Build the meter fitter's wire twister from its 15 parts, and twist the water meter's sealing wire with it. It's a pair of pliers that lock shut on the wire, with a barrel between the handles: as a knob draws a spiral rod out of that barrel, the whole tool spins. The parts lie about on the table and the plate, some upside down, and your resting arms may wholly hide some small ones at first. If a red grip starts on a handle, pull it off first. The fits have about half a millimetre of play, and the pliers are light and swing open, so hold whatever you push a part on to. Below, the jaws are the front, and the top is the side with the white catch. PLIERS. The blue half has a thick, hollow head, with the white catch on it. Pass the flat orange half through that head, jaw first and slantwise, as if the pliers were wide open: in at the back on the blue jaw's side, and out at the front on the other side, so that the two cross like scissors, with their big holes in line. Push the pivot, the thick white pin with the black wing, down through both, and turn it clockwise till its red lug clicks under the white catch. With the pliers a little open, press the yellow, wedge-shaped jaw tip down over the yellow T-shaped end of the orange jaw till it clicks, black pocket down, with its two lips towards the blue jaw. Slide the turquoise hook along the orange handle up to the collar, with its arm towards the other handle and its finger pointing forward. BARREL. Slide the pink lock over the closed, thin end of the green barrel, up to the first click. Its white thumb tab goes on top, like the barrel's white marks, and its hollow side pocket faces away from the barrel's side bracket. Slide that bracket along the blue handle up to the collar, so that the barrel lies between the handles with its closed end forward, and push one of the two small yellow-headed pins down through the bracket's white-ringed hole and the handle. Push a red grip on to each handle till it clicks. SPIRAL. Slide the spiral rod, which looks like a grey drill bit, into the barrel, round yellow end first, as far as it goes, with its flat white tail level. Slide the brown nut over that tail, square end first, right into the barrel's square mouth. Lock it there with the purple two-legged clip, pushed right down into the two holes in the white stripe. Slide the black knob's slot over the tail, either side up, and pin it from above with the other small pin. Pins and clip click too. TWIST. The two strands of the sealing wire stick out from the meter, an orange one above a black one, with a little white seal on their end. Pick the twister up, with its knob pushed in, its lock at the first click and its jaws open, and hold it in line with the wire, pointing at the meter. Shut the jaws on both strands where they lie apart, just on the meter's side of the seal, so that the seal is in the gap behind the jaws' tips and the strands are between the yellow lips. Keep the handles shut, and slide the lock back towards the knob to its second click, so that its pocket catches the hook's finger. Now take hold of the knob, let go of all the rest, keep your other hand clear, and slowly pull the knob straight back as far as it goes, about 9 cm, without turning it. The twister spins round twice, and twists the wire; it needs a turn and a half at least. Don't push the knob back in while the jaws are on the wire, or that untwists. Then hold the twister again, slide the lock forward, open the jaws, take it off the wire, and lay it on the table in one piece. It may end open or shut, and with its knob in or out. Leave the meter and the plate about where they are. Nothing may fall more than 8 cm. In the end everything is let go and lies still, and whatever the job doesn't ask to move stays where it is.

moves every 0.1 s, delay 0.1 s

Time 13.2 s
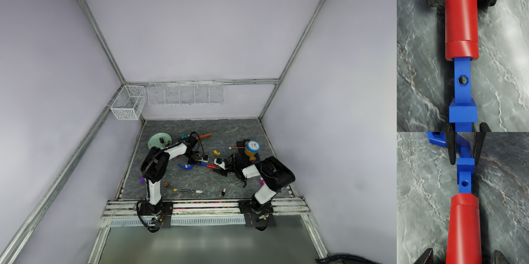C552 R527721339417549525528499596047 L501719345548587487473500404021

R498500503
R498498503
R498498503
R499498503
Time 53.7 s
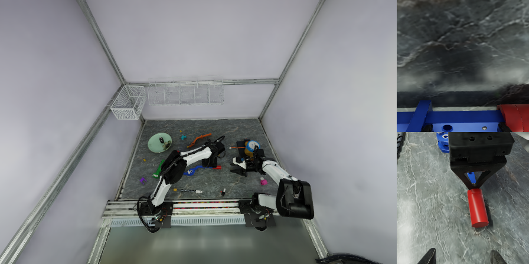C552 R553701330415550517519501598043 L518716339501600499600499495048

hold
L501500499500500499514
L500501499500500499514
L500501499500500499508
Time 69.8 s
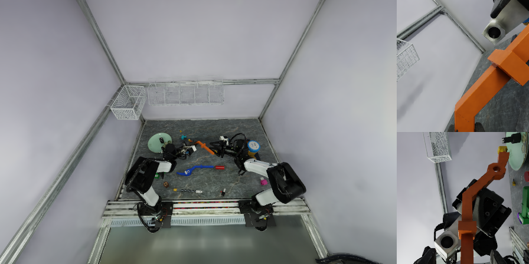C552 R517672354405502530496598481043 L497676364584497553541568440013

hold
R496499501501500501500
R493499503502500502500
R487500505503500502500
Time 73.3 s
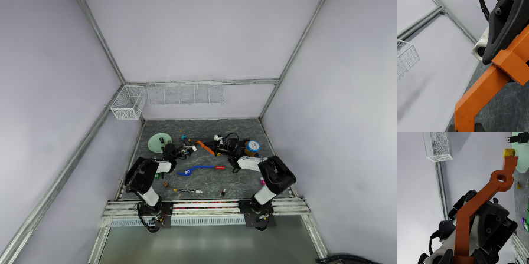C552 R508672357404500529495598483017 L497675364584497554541568440013

hold
L500500500500500500514
L500500500500500500508
L500500500500500500506
hold
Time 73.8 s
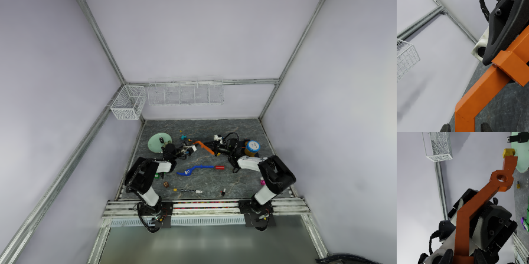C552 R508673357404500529495598483017 L497675364584497554541568440021

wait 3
L498500499
L497500498
L489502492
L480504487499501501500
L477513483494501503500
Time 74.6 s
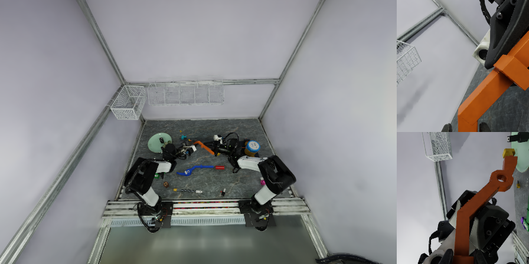C552 R508673357404500529495598483017 L496674363585496553541569440021

L475521484490501505500
R503506504501502495490 L490532490483503509521
R506513508501503490490 L502543496476504512521
R512517513504504483490 L511549496472505514512
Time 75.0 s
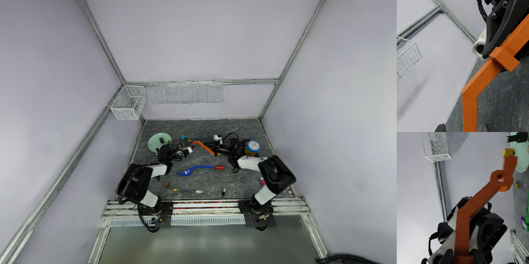C552 R508674357404503529498598482017 L491677360585504552537566435041

R518517517506505478490 L512547496472505515500
R524513515508505476490 L512547489472506515500
R526512511509504474490 L510547484472506516500
R529514503507501473490 L506547480472505516500
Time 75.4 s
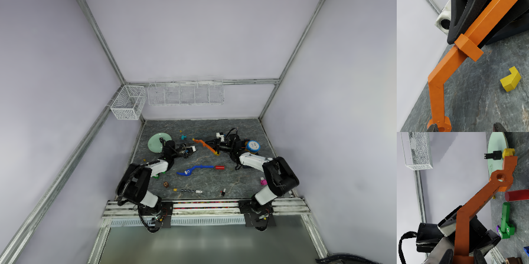C552 R513676363408519534516598489017 L495686360586526544525553419041

R531516498506500472490 L505546477472505516500
R534516491504498473490 L502547473472506517500
R535515484503496473490 L500546470472506517500
R536512477502493473490 L498548467471506517500
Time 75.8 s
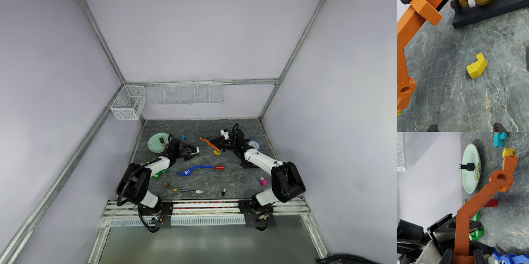C552 R522678364415538535539592496017 L498693355583545532514538408041

R535509473502492475490 L496549465471506517500
R527509475500493481490 L495542471476505514500
R523508474499493484490 L494536473480504512500
R520507475498493486490 L494530475482504511500
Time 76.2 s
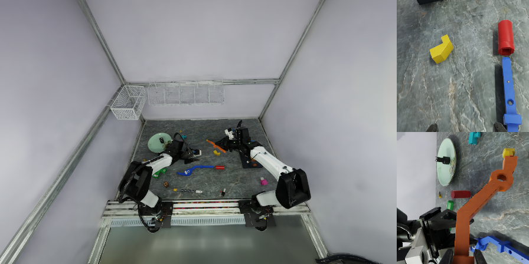C552 R530678359421553532556583501017 L498701348578560517506520402041

R519504477499494488490 L495527476484504510500
R518500480500495490490 L495524479485504509500
R515499482500496492490 L495523480486503508500
R511500486499497494490 L495520484488502506500
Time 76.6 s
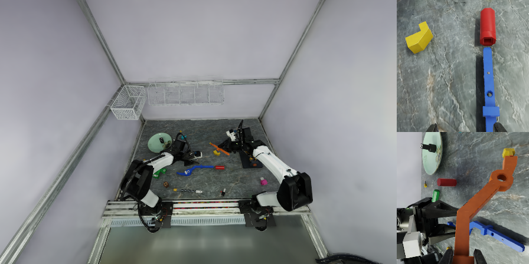C552 R535677355425560528564577505017 L498704344575566509502512401041

R509499488499497495490 L496519485489502505500
R509497489500498496490 L496517486490502505500
R510495490500498497490 L497517486490503505500
R510494490501499497490 L497517485490503505500
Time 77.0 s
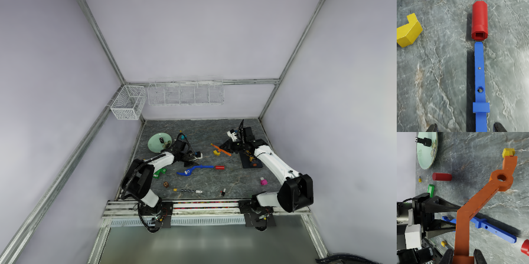C552 R536677353427562527566575507017 L498706342573568506501507400041

R509494491501499497490 L497516486491503505500
R506496491 L496515487491502504500
R505498492 L496514489492501504500
R504500493 L496514490493501503500
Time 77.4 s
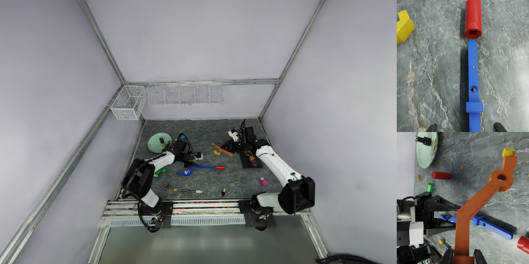C552 R538675353427563527567574508017 L498706341572569503500505400041

R504500494 L497513491493501503500
R504500494 L497513491493501503500
R503499494 L497511492494501503500
R503499495 L498506494496501501500
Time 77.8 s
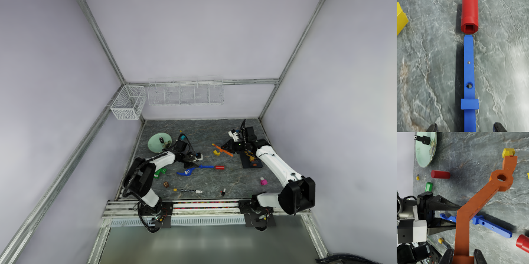C552 R538675352428563527567573508017 L497709340571571500499500400041

R502500497 L500502497
R501501499
hold
hold
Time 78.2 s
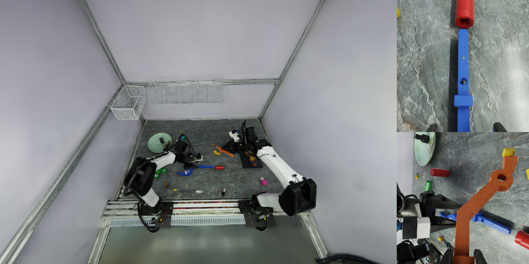C552 R539675351428564527568573508017 L497710339570571498499499400041

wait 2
L504502501501500499500
L508505503
L512510503
L513512503
L512511504
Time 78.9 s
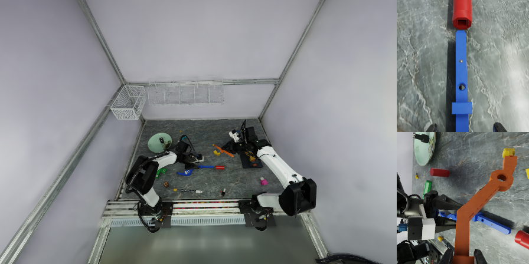C552 R539675351428564527568573508018 L500713339570571497497499400041

L507507505
L505507504
L504508503501498501500
L504510502
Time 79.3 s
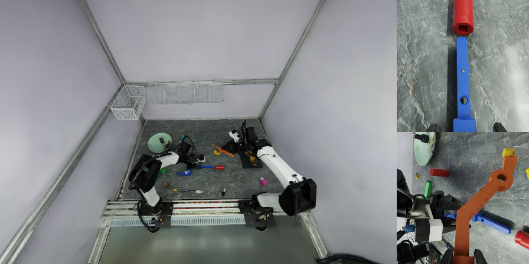C552 R539675351428564527568573508018 L502714339571570497496500400041

L503510501
L502509502
L502509501
L500508501500498502500
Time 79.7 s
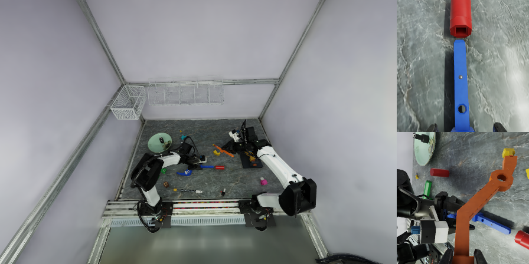C552 R539675351428564527568573508018 L504715339571570496495500400041

L498508501500498502500
L496507501500497502500
L497506501500497502500
L497505501500497502500
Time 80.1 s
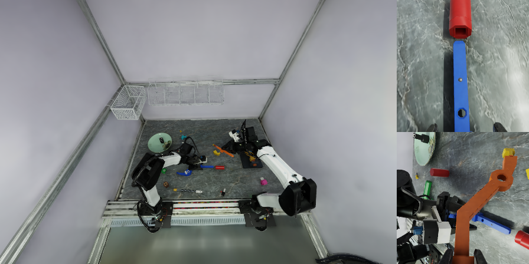C552 R539675351428564527568573508018 L505716339571570496495499400041

L496505501500497502500
L496505500
L497505499
L498503499
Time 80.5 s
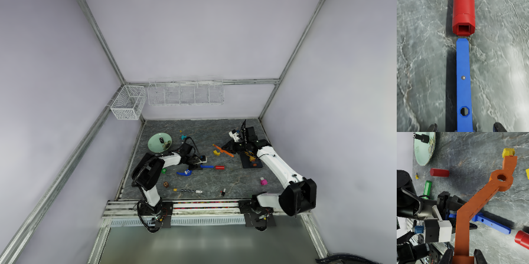C552 R539675351428564527568573508018 L504717339570571497497499400041

hold
hold
hold
hold
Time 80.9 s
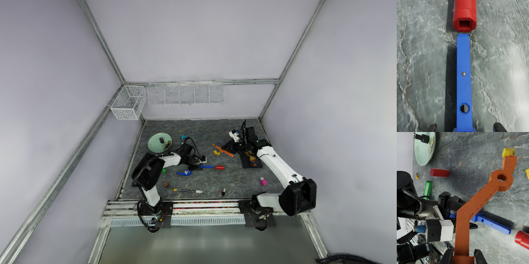C552 R539675351428564527568573508018 L504718339570571498498499400041

L500499500500501500460
L500499500500501500460
L500499500500501500482
L500499500500501500483
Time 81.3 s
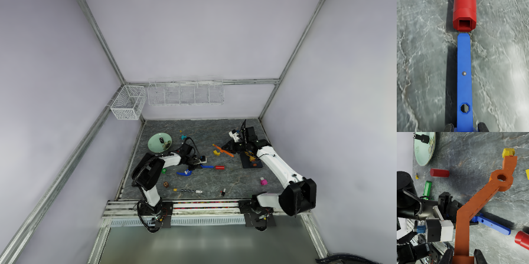C552 R539675351428564527568573508018 L504718339570571498498499400018

L500499500500501500483
L500499500500501500483
L499493498499500501490
L498487495498500501490
L498473497498502502490
L499459500499503501490
L503448511504506500490
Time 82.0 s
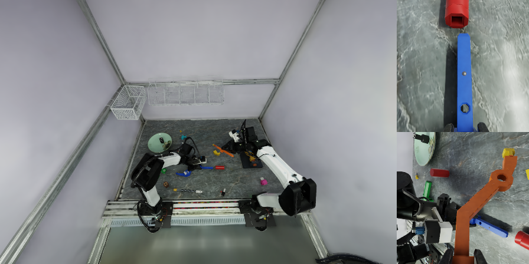C552 R539675351428564527568573508018 L503714338568573494496495400018

L504446515506509499490
L502457512504509500490
R502489500502499503490 L501459514504511500490
R504477501505498507490 L500460517503514501490
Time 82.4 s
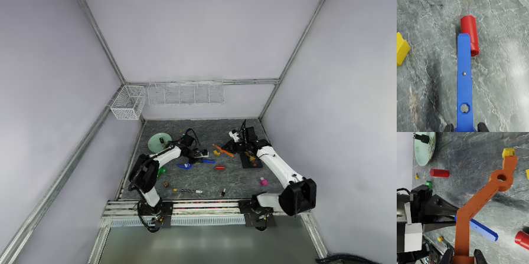C552 R539675351428564527568573508018 L506699344568574494487504401018

R508463500509499508490 L499467521502515500490
R509455496512498509490 L499475519500515500490
R508450492514497508490 L497485512498514500490
R503449484517497502490 L497498515496516500490
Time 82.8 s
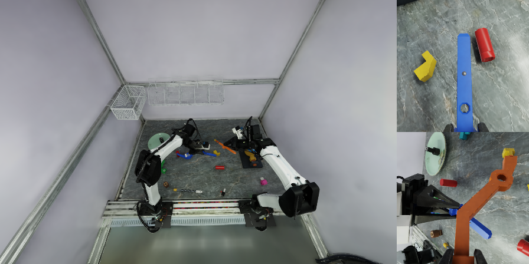C552 R542664354425556535563576514018 L507690354565575490474510404018

R498453478518498496490 L498507522495518499490
R490470472516500490490 L497521523493517499490
R485485471514502485490 L495531518492515499490
R487499477509504485490 L494528507491513498490
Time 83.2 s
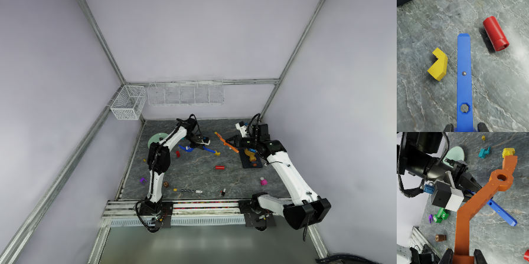C552 R539651347426551544566568531018 L508696365562576479459508409018

R490509482507508484490 L495525505492511497490
R491514483507510483490 L496525506493509496490
R493514484506509485490 L496522505493506496490
R494516482508511486490 L496522502493503496490
